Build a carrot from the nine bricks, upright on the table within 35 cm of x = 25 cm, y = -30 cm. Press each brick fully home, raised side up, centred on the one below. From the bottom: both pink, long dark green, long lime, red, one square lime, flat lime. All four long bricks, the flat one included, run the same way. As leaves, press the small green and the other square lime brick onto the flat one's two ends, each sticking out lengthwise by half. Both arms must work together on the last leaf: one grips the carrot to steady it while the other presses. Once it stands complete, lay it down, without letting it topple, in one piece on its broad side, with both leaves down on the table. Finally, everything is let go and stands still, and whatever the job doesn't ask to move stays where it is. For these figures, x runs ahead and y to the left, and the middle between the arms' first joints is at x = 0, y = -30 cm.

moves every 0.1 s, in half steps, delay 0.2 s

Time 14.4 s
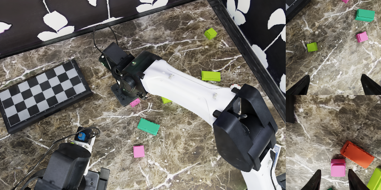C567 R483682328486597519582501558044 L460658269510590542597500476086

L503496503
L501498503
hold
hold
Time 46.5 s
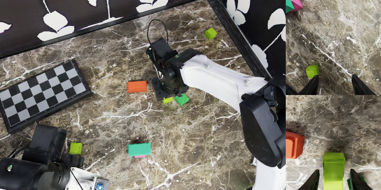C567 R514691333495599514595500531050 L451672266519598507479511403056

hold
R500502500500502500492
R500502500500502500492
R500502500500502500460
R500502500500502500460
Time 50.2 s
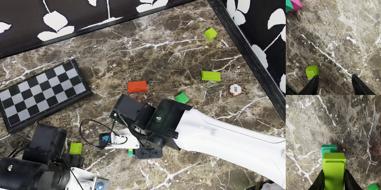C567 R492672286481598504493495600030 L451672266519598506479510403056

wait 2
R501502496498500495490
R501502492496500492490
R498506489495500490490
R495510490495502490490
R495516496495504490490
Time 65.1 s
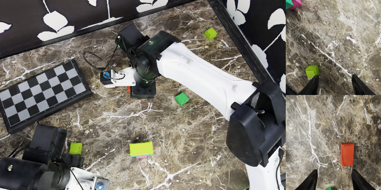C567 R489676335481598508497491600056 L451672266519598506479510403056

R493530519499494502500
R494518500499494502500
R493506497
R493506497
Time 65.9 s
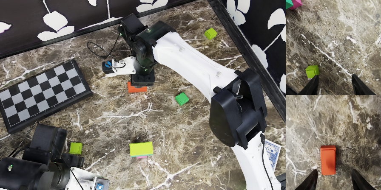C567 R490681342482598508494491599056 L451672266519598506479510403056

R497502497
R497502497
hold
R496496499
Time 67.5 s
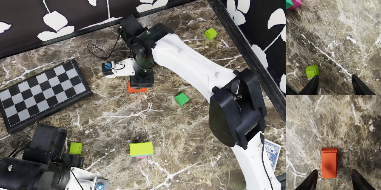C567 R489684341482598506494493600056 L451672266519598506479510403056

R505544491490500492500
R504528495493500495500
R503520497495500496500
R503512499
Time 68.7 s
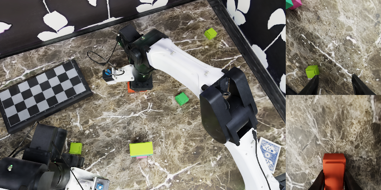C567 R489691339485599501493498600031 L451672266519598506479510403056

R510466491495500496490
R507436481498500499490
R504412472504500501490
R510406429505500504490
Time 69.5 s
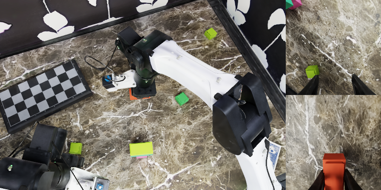C567 R492677322487599498490501599031 L451672266519598506479510403056

R519440358510510508490
R516456378508512507490
R510466395510512508490
R502486432508514507490
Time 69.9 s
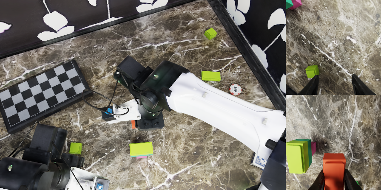C567 R494668296484599499487499599031 L451672266519598506479510403056

R499504457505514504490
R499504487505514504490
R502498501507512505490
R502492507509508505490
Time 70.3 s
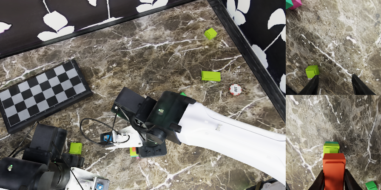C567 R494668285483599499489500599031 L451672266519598506479510403056

R504490506507506503490
R504490506507506503490
R504490506507506503490
R505490504507504505490
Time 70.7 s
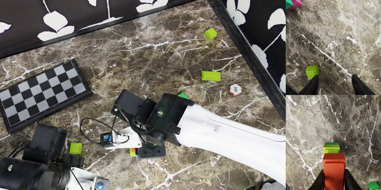C567 R494669285483599500491499600031 L451672266519598506479510403056

R503488503505502504490
R499492502
hold
hold
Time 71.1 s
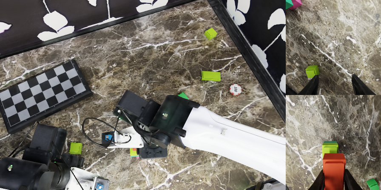C567 R495667286481598503492496600031 L451672266519598506479510403056

hold
R495502496
R491500490500500496490
R488504487498502495490
R487508489496502492490
R493516495495502492490
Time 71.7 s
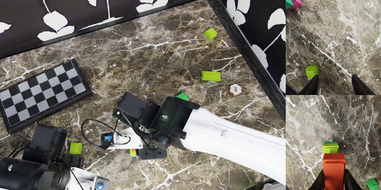C567 R494667284481598503492495600031 L451672266519598506479510403056

R498524499493502489490
R502520501495502490490
R502514501496502492490
R500508500498500495490
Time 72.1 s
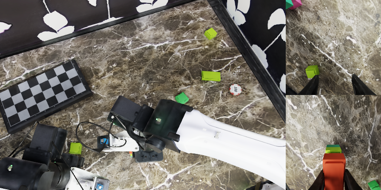C567 R493669284484599502493497600031 L451672266519598506479510403056

R500504500
R500504500
R500504500
R500504500
R501504498
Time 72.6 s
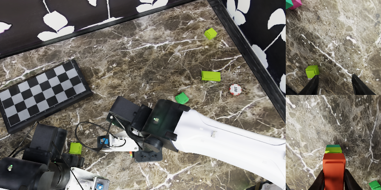C567 R492669284484599502493497600031 L451672266519598506479510403056

hold
hold
hold
hold
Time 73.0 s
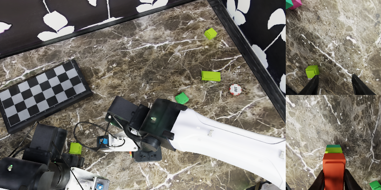C567 R493670284486599501493498600031 L451672266519598506479510403056

hold
R500504500
R500506500499500497490
R500508500
R500508500
R502504501
hold
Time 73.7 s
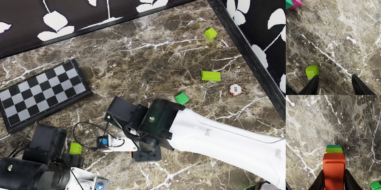C567 R493671284487599500493499600031 L451672266519598506479510403056

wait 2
R502508501
R504516501499502497490
R506524500498502495490
R509532499498500495490
R511536498496500492490
R514540497497500490490
R514540497497502490490
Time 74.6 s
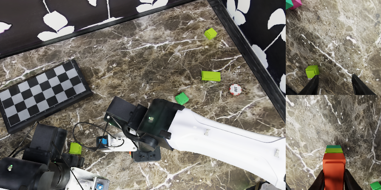C567 R493671284487599501493498600031 L451672266519598506479510403056

R517540496497502490490
R515540495497500490490
R515540495495500490490
R515538495496500492490
R514538497496500492490
R515530495496500492490
R517532496495500490490
R517532496495502490490
R517532496495502490490
R517532496495500490490
R517532496497500490490
R517532496497500490490
R517532496497500490490
R517532496495500490490
R517532496495500490490
R510512497498500495490
R504494500498500499490
R504496500498500499530
R504496501500500500530
R502496501500500500525
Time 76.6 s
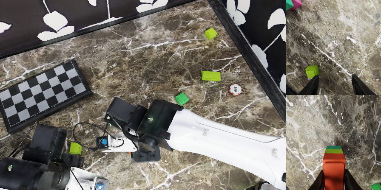C567 R492672284487599500493499600034 L451672266519598506479510403056

R502494501
R502486501501500503500
R501478503502502505500
R499464502505500510500
R499450504508500514500
R499432502510500519500 L497500514500498500500
R502422501511500521500 L492502527500496500500
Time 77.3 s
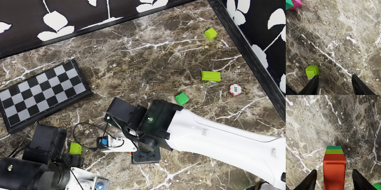C567 R492671284486599501493498600059 L451672266519598506479510403056

R507424503508500518500 L483506556500490500500
R511432506505500510500 L477506579502486501500
R529454532504502508500 L472510598503482499500
R545466557504502508500 L468514608504480500500
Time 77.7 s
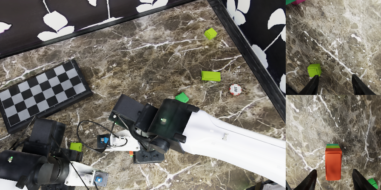C567 R493663284480598504493495600059 L449673272518598506483509402056

R576484588504504506500 L473522595504484500500
R596498598504502506500 L479526580504488500500
R607510602505498504500 L488530543502494501500
R606514604506496502500 L494530521
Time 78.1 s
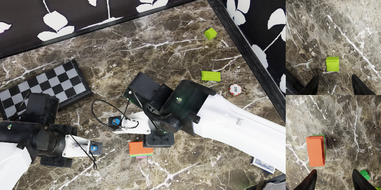C567 R503663297481598506500494600059 L445677287518598509491510401056

R599514607507494505500 L497520507
R596520609507492503500 L499514504
R595528610506492502500 L498512499
R595526612506492500500 L498512499
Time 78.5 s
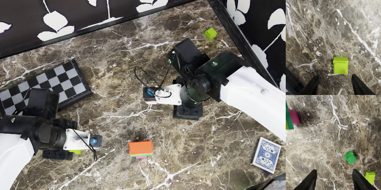C567 R524667316484598508506493600059 L444680290518598510492511401056

R592516620509492504500 L497512497
R593512622511492504500 L497512497
R594516621509494504500 L497510497
R593520618510494502500 L498506499
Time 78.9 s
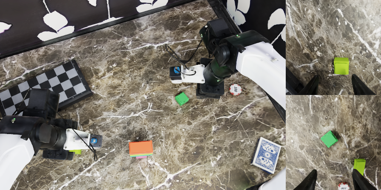C567 R542674334487599508509493599059 L444680290518598510492511401056

R575524601510492502500 L498504499
R559524586509492504500
R532524552507492505500
R511526528505492504500
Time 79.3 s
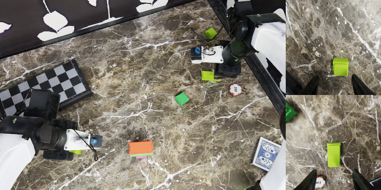C567 R557680351488599511511490599059 L444681290517598509493511401056

R499512508502494505500
R496504505502496505500
R496502500502496505500
R494502500500496504500
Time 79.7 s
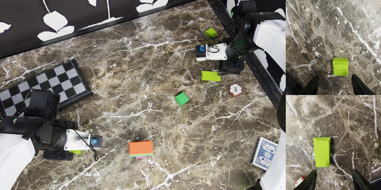C567 R560683354488599512509489599059 L444681290517598509493511401056

R494502498500498504500
R494500498
R494500498
R497498497
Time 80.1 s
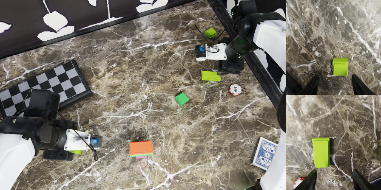C567 R559684355488598512508489599059 L444681290517598509493511401056

hold
hold
hold
R502496501
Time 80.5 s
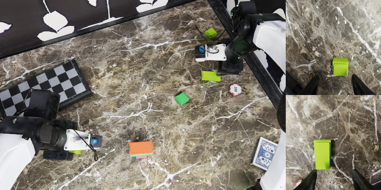C567 R559684354486598512508489599059 L444681290517598509493511401056

R502496501
R502496501
R501496503 L499516497494498500500
R501496503 L500532496489496500500
R502496501 L499542491485496499500
R501496503 L501542492487496500500
R501496503 L500532494489498500500
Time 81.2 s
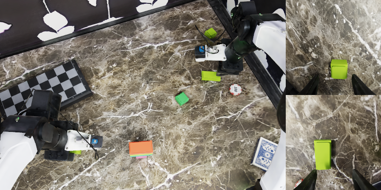C567 R559684354486598512508489599059 L444686288517598504494505400056

L502526494492498499500
R499496502 L501514496
R499496502 L502504501
hold
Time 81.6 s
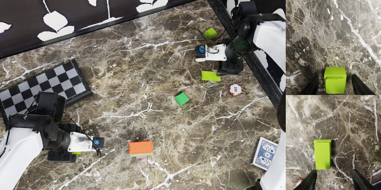C567 R559684354486598512508489599059 L443691287516599499495500400056

L503496503
L504498501500500500491
L504498501500500500491
R499496502 L503496503500500500460
L502496501500500500460
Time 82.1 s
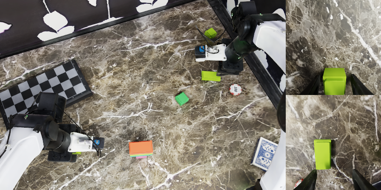C567 R559684354486598512508489599059 L443691287516599499495500400048

R499496502 L503496499500502500470
L501496496498502499471
L502480490496500500471
L500462483494500500471
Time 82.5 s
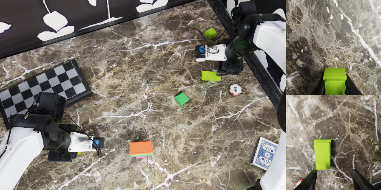C567 R559684354486598512508489599059 L443691287516599499496500400030

L508428484494500500490
L516396485
L554372492501494498490
L588362492505492498490
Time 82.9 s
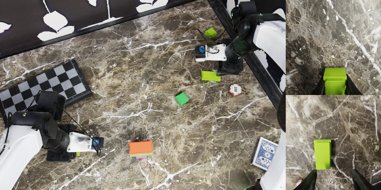C567 R559684354486598512508489599059 L443686286516599495497495400030

L624374489505490498490
L634392484503486497490
L637414487501480496490
L637430494503478497490
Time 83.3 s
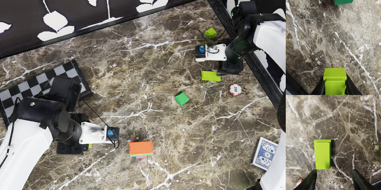C567 R559684354486598512508489599059 L461668288517599500497501400030

L628464495501478498490
L615494494498480499490
L574516485496484500490
L543522482497488501490
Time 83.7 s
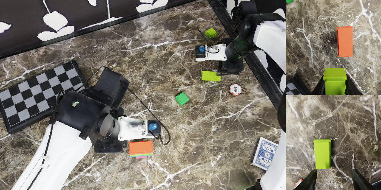C567 R559684354486598512508489599059 L485659288520598505503504400030

L518512487499492502490
L508504496504494501490
L502494507506496500490
L502494505506498500490
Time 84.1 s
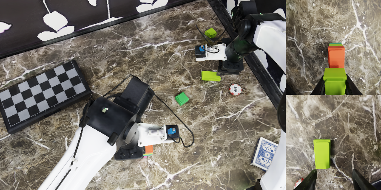C567 R559684354486598512508489599059 L490663285519598501508500400030

L503494503
L503494503
L504494501
L502492501
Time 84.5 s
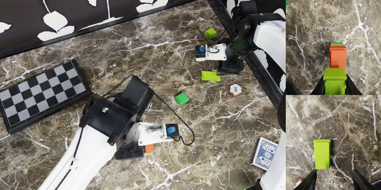C567 R559684354486598512508489599059 L490663285518598503509501400030

L502490501
L500490500
L500490500
L500490500
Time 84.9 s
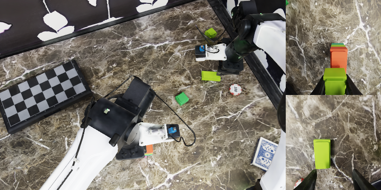C567 R559684354486598512508489599059 L490664286518598503509502400030

L500490500
L500494500
hold
hold
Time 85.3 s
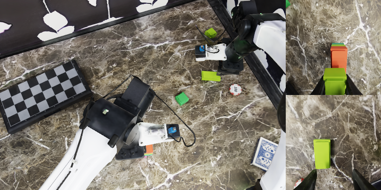C567 R559684354486598512508489599059 L490662286518598504509503400030

hold
L510504497499500497490
L517508494
L522512491497500497490
L521518489494500498490
L514522492493498497490
L507526494492498499490
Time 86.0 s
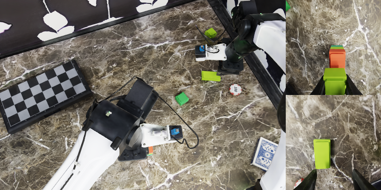C567 R559684354486598512508489599059 L493662285519598505508503400030

L506526496492498499490
L506524496492498499490
L506522496494498500490
L506522496494500500490
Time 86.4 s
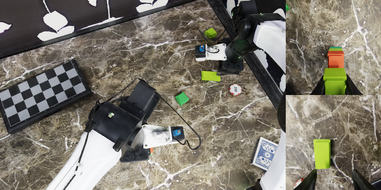C567 R559684354486598512508489599059 L493663284519598504509503400030

L506522496494500500490
L505522498494500500490
L503522497494500500490
L503520497494500500490
L503518499
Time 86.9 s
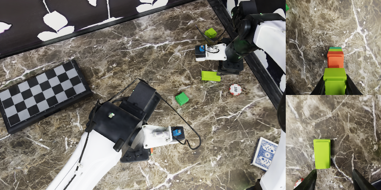C567 R559684354486598512508489599059 L493663284519598504509502400031

L501512498
L500504500
hold
hold
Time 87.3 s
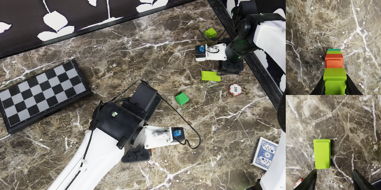C567 R559684354486598512508489599059 L493666284519598501509500400031

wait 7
L497500503
L496504505
L497504503
L497504501
L498506499
L498506499
L498506499
L498504499
L498504499
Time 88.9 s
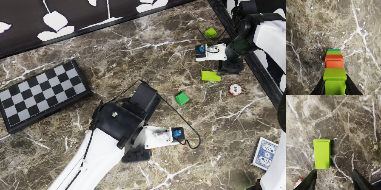C567 R559684354486598512508489599059 L494666284519598501509500400031

L499504497
L499504497
hold
hold
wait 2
